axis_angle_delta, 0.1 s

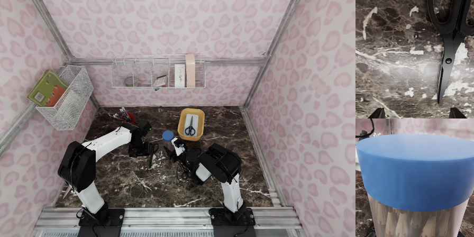R 334 -9 121, 74 67 -4, 67 -74 1, 61. L 287 149 82, 1 0 -100, 8 -100 0, 56. Camera -113 -59 885, 64 1 -77, 0 -100 -1

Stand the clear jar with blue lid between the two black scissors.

right position: 0.0 0.0 -0.1; rotation: -0.49 0.85 -0.20 0.5; gripper: 8.9
left position: 0.0 0.0 0.0; rotation: -0.42 -0.89 -0.17 0.1; gripper: 5.7
